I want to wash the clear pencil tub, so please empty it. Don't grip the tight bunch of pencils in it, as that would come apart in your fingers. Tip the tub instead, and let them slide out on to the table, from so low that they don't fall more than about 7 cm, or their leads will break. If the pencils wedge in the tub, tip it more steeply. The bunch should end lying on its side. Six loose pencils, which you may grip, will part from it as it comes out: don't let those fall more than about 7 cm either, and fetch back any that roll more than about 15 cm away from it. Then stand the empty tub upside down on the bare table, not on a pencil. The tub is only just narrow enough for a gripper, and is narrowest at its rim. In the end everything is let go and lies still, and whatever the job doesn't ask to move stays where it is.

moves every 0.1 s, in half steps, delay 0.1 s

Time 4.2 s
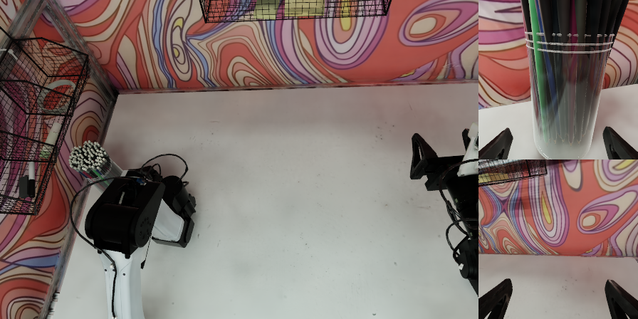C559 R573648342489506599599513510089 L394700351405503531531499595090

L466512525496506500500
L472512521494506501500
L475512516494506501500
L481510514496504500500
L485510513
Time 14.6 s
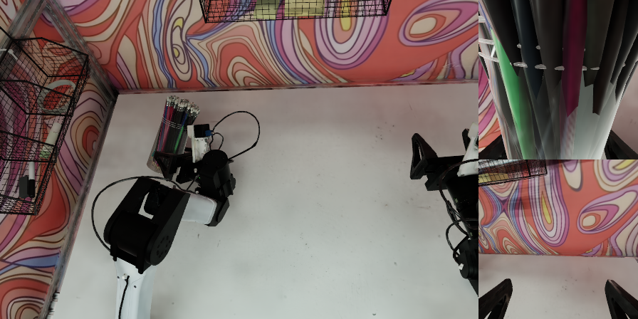C559 R573648342489506599599513510089 L429691370419504558541574553086

L563504509446514529490
L561508505446514529490
L556512503446514529490
L556512499446516527490
L552512495448514527490
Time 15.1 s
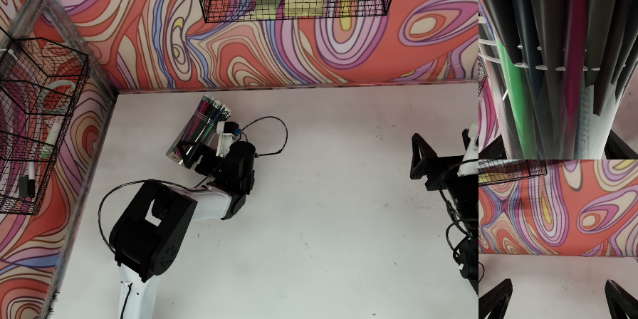C559 R573648342489506599599513510089 L443692372424510565531592522086

L548510494450514526490
L541508490452512526490
L537508487452512526490
L529512483452512528490
L522514480450512530490
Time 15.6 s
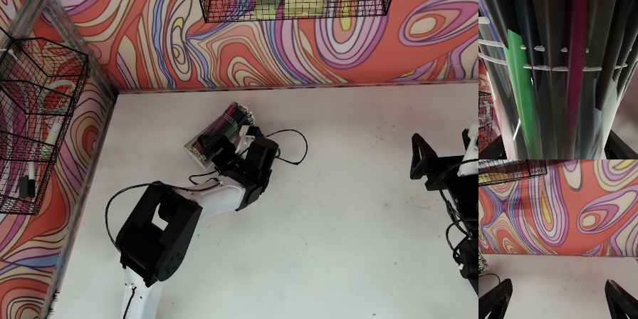C559 R573648342489506599599513510089 L454694373431521569519598490086

L508502481453510536490
L497484486454510542490
L491466489458510546490
L491452493458510548490
L489442491460510548490
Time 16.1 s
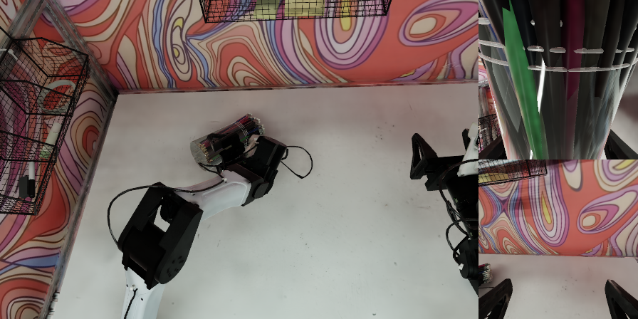C559 R573648342489506599599513510089 L457694372434527570500593463086

L487444489460510550490
L487452487466508543490
L487456489471506539490
L483468485480502528490
L478478480488498519490
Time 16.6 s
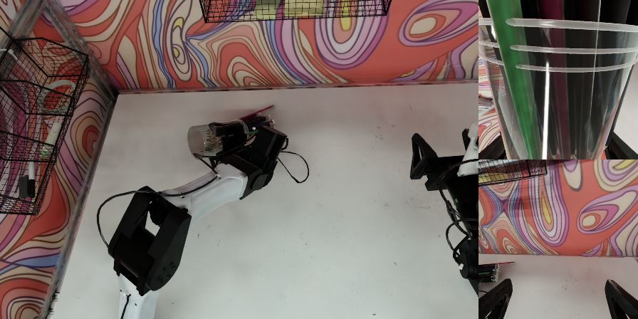C559 R573648342489506599599513510089 L457684372434527570481584450086

L469484469497494508490
L460490461504490502490
L454498454506490499490
L452502452508490499490
L449506450506492501490
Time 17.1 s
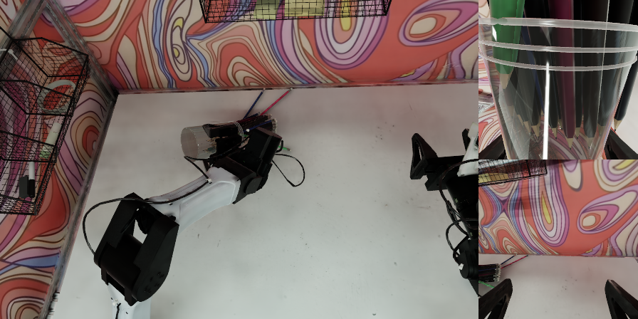C559 R573648342489506599599513510089 L454681368434527570481584450086

L446506453502494504490
L441504451497496510490
L439502451491498515490
L435506445486500519490
L432510440484500522490
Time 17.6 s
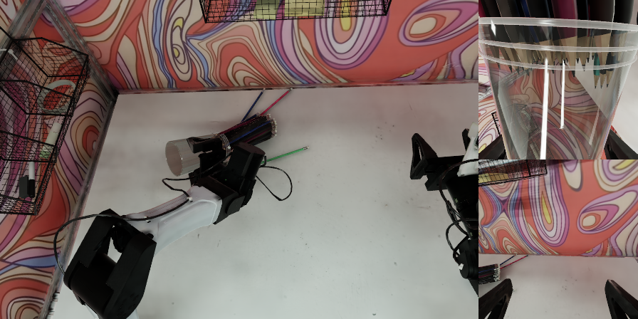C559 R573648342489506599599513510089 L445680358434526570481585450086

L428514436482502522490
L428514436482502522490
L446512453485502517490
L452516456483502518490
L456526460479502518490
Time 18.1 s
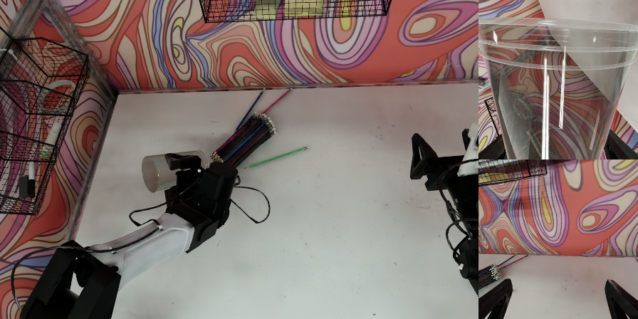C559 R573648342489506599599513510089 L434677348433524570474581448086

L454532456477502518490
L458532460477502518490
L471532470481502514490
L476532474479502514490
L476532476479502516490
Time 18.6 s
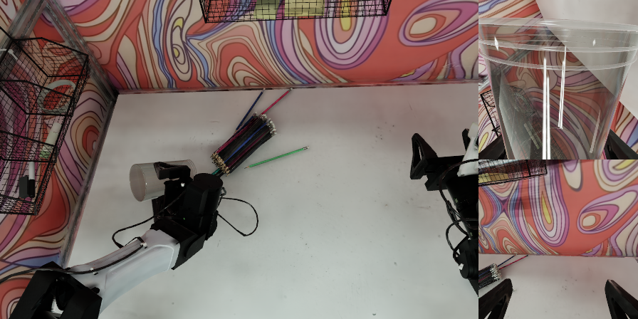C559 R573648342489506599599513510089 L428677342433523571470579446086

L474532474477502516490
L474532474477502516490
L476530476477502516490
L476532476477502516490
L476532476477502516490
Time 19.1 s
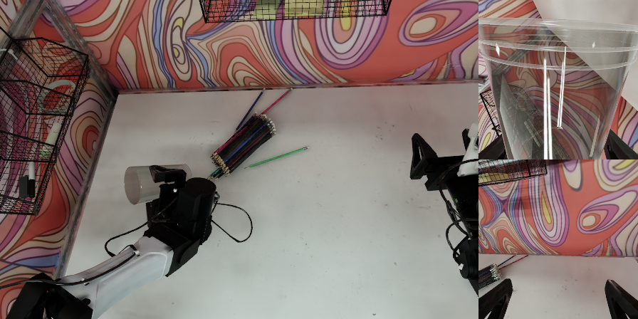C559 R573648342489506599599513510089 L425676340433523571467576444086

L480534480479500514490
L484534483481500512490
L489536487483500510490
L489536487483500510490
L487536487483500510490
L487536487483500510490
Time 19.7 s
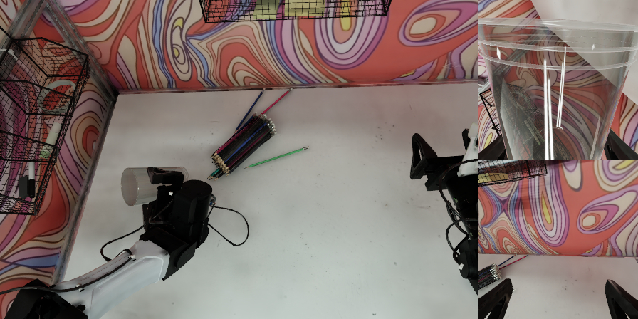C559 R573648342489506599599513510089 L424676338433523571465574443086

L489532489485500509490
L493524493489500507490
L498518496490500505490
L498514496492500505490
L498508498
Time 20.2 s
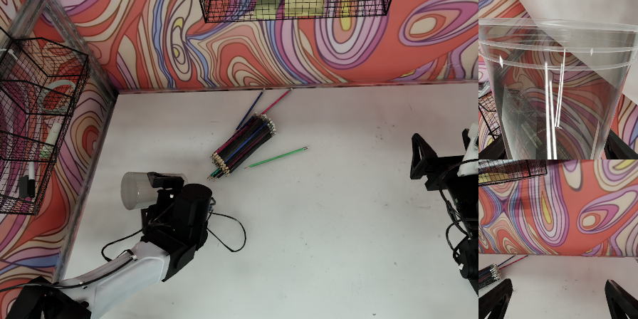C559 R573648342489506599599513510089 L423679337432525569462569438086

hold
hold
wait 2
L513498511493502507490
L526498522483506516490
L543494536474508524490
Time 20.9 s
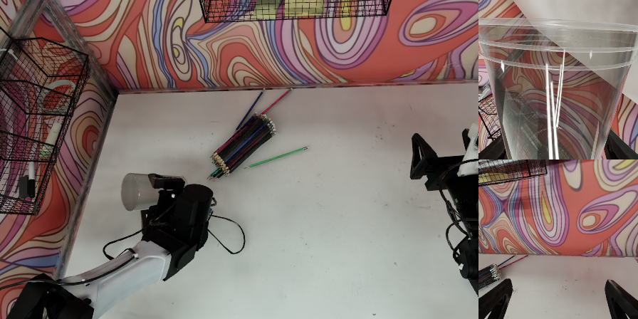C559 R573648342489506599599513510089 L423681337432526568460565436086

L552486544472510529490
L556486545469510531490
L552490540467510535490
L550494538465510537490
L549496536463510539490
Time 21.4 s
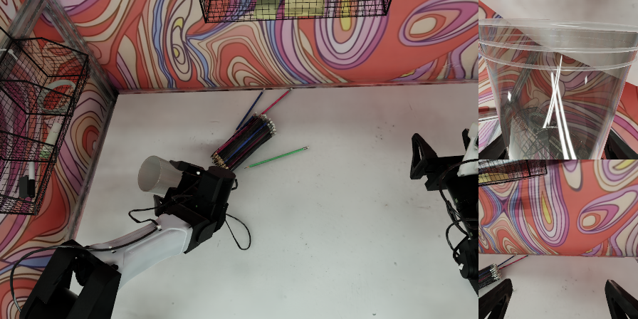C559 R573648342489506599599513510089 L432682347432529568447545428086

L549498536463510539490
L550498538463510539490
L545498532465510537490
L543496530467510537490
L538492527476508528490
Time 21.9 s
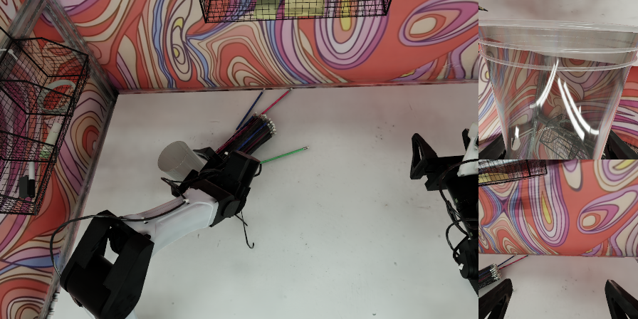C559 R573648342489506599599513510089 L442684355432530566435516426086

L536490525486504521490
L534488525493502515490
L537486527497502510490
L526486518499502508490
L530486517
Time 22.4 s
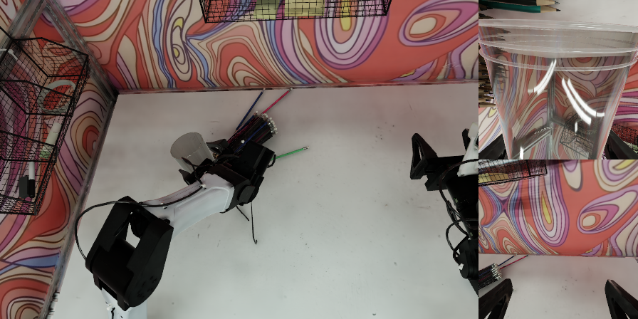C559 R573648342489506599599513510089 L448685361431530565432503427086

L530486517
L532486521
L529486515
L527488512
L525488512
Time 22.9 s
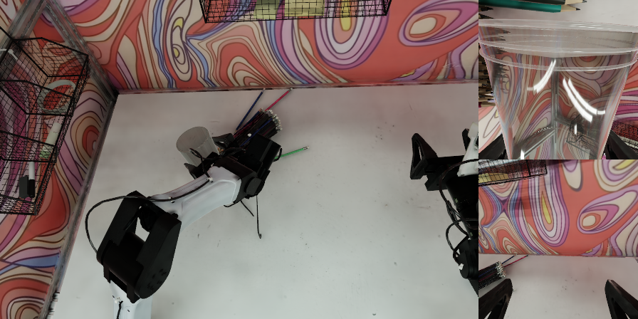C559 R573648342489506599599513510089 L451685365431530565432502427086

L527488514506502501490
L527490514506502499490
L527490512506502499490
L523488508506502499490
L520488504
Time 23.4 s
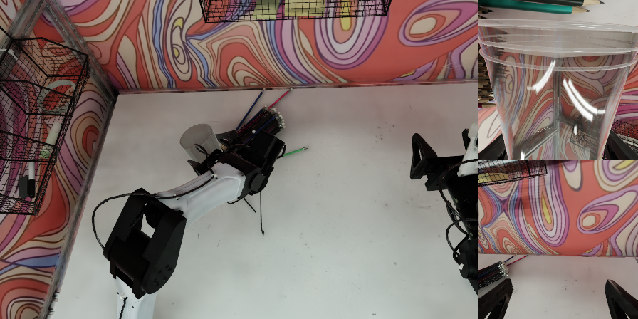C559 R573648342489506599599513510089 L453685367431530566432501427086

L516488503
L516488503
L516488503
L514488503
L508490501
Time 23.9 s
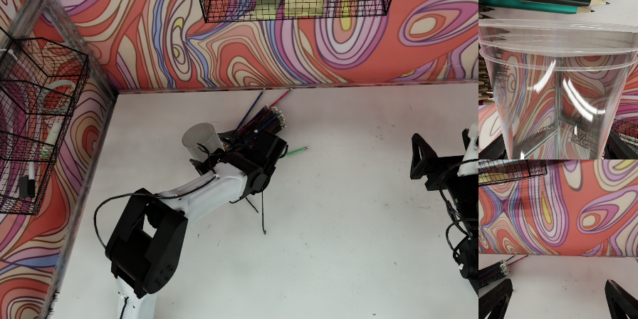C559 R573648342489506599599513510089 L455684367431530566431502428086

L502494502
hold
hold
hold
hold
